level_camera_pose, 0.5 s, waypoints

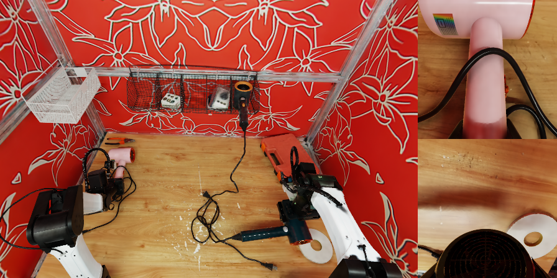R 311 735 309, 4 100 5, 99 -4 11, 73. L -401 852 520, -6 63 78, 100 0 7, 34. Camera 876, 1 73 68, 100 -2 0
R578684327504600505599496511073 L400713380494563578600500507034

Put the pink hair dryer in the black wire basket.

R578684327503600505599496511032 L408689379505560580598483507000
